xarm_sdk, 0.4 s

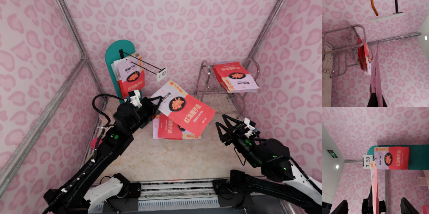R 176 -174 400, 87 47 13, 10 9 -99, 60. L 275 86 446, 75 -66 5, -16 -11 98, 4. Camera -145 95 870, 66 -2 -75, -3 -100 0
right.set_servo_cartesian([175.8, -174.2, 400.4, -82.3, 1.9, -61.3])
right.set_gripper_position(543)
left.set_servo_cartesian([275.0, 85.8, 445.7, 86.8, -10.8, 49.2])
left.set_gripper_position(33)

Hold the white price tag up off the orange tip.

right.set_servo_cartesian([202.2, -168.6, 401.8, -84.1, -0.3, -61.1])
right.set_gripper_position(545)
left.set_servo_cartesian([237.7, 128.2, 435.9, 90.9, -28.4, 48.5])
left.set_gripper_position(5)
